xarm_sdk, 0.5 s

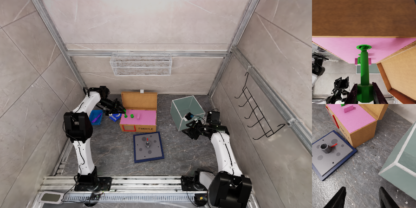R 268 -242 200, 46 61 -65, 79 -61 -1, 49. L 420 170 175, 0 -74 -67, 100 1 -1, 20. Camera -131 -48 905, 65 -1 -76, 0 -100 1
right.set_servo_cartesian([268.4, -242.4, 199.9, -179.2, -49.8, 51.7])
right.set_gripper_position(444)
left.set_servo_cartesian([419.7, 170.2, 175.5, -179.1, 48.0, 91.2])
left.set_gripper_position(183)

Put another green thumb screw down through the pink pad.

left.set_servo_cartesian([420.9, 170.9, 167.2, -180.2, 47.8, 90.4])
left.set_gripper_position(0)
